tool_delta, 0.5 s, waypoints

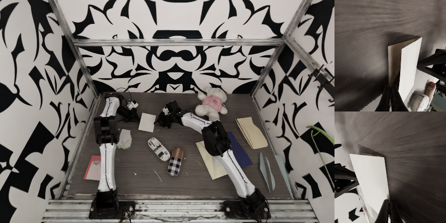R -65 893 610, -75 64 16, 62 77 -15, 0. L -175 888 625, 68 73 -4, 72 -68 -10, 0. Camera 904, 1 78 62, 100 -1 0

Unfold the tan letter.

R501486484498501501500 L497541539516497496500
